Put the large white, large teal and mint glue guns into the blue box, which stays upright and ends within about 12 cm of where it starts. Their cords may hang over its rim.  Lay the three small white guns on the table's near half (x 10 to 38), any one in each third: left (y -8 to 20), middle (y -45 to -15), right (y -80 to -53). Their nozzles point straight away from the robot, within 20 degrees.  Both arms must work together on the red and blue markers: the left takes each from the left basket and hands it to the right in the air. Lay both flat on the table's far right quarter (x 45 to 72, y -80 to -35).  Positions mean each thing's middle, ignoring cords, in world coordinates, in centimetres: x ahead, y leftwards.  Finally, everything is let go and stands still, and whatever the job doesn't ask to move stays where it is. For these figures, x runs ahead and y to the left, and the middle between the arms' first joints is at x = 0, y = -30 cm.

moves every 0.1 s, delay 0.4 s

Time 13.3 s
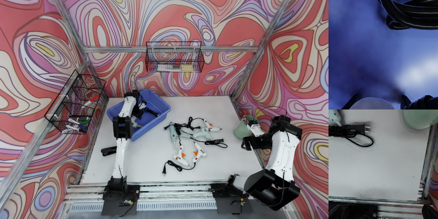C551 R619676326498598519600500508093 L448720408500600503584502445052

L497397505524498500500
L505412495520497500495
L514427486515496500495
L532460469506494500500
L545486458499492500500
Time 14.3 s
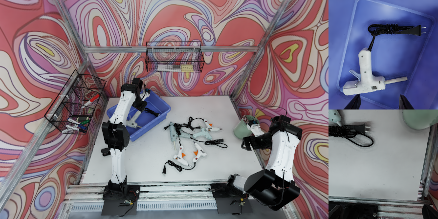C551 R619676326498598519600500508093 L465678394505596527583511445048

L548508462498485501500
L548508462497484501500
L547510461496484501500
L548514460495484502500
L548520458493484503500
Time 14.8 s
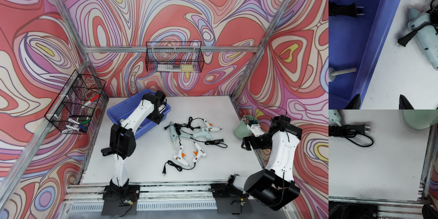C551 R619676326498598519600500508093 L491687373503599514585505448048

L550526457491484504500
L552527459490484503500
L544521467492485503500
L535515474494486503500
L516509488497489503500
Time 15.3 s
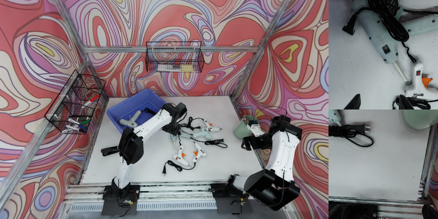C551 R619676326498598519600500508093 L515691353503600508589501455048

L503505499499491503500
L494503506500493504500
L493503508500494504500
L493503508500495504500
L494503509501495504500
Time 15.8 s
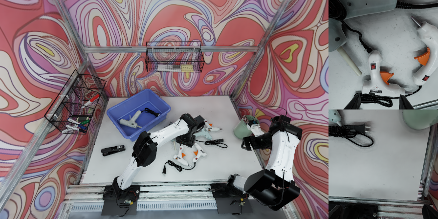C551 R619676326498598519600500508093 L533698338503600498593497463048

L494503508501496503500
L494504507501498503500
L495502505
L497501503
hold
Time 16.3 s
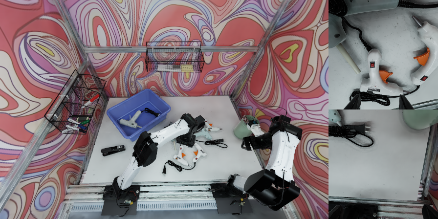C551 R619676326498598519600500508093 L533698338502600497594497467048

hold
hold
hold
hold
L501507500
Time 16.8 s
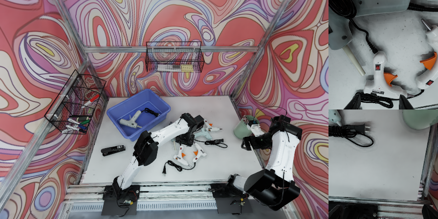C551 R619676326498598519600500508093 L531699340500600498595500468048

L500514500
L499528501
L498538502
L500539504
L503536506502500497500
L505531507503501496500
L505529506502501496500
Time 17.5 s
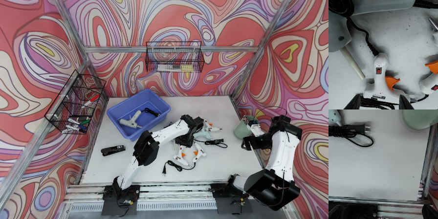C551 R619676326498598519600500508093 L530704339498600497595501469048

L504527504502501497500
L503524503
L502520502
L502516502
L501512501
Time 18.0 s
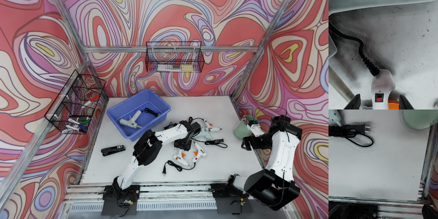C551 R619676326498598519600500508093 L529716340498600498595501469048

L499510500
L498508499
L498508499
L498507499
L498507499
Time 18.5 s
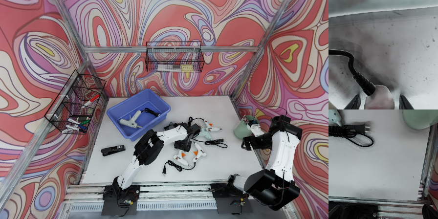C551 R619676326498598519600500508093 L531721341500600499595499469048

L497507499499501501460
L497506499499501501460
L497506498499501501473
L496503498499500502473
L496503498499501502473
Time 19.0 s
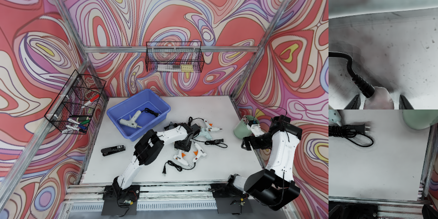C551 R619676326498598519600500508093 L531721341501600499595499469038

L496497498
L496492497
L496481497
L496470498
L498465499
L500464500
L499473498
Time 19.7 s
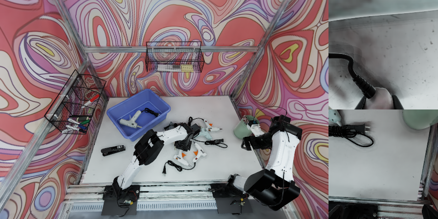C551 R619676326498598519600500508093 L531721341501600499595499468029

L498479498
L498483498
L500483499
L501483500
L501483500
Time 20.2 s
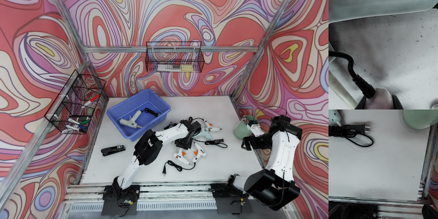C551 R619676326498598519600500508093 L530715341499600498595501468029

L502485500
L501488500
L501490500
L501491500
L502492500
